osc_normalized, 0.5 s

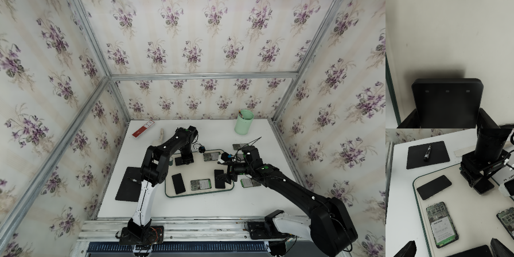R 245 -77 163, 24 83 -50, 95 -29 -4, 76. L 389 91 40, 0 1 -100, -98 -18 0, 57. Camera -123 60 899, 67 -2 -75, -4 -100 -1

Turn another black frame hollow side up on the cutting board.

[-0.036, 0.098, -0.071, 0.422, -0.073, 0.251, -0.69, -0.131, -0.079, 0.139, -0.368, -0.037, -0.045, -0.14]
